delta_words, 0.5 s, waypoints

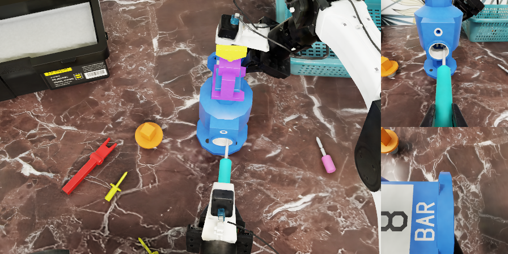R 92 759 463, -56 83 4, 9 2 100, 9. L 43 762 208, 11 33 94, 99 -2 -11, 20. Camera 857, -1 91 41, 100 1 0

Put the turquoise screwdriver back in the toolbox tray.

R right 1 down 1 tipnear 1 close 9 L left 8 up 3 away 4 tipaway 2 ccw 2 tipleft 1 close 20
